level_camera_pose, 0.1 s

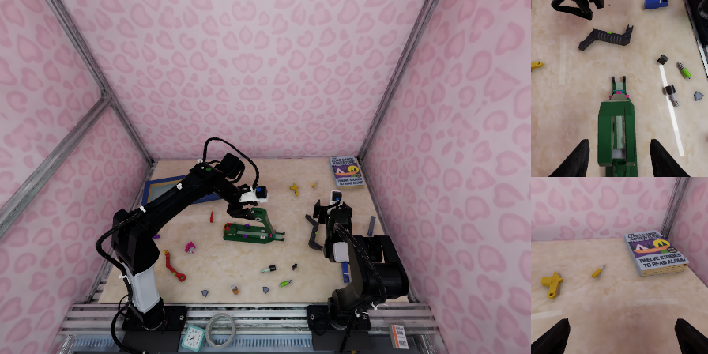R 256 777 501, 17 28 94, 99 -4 -16, 95. L -58 687 417, 58 81 -8, -13 0 -99, 56. Camera 884, -1 77 64, 100 2 0
R564694375517528594599496484095 L486672354558581492487500401056

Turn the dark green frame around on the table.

L486675355558581494489500401055
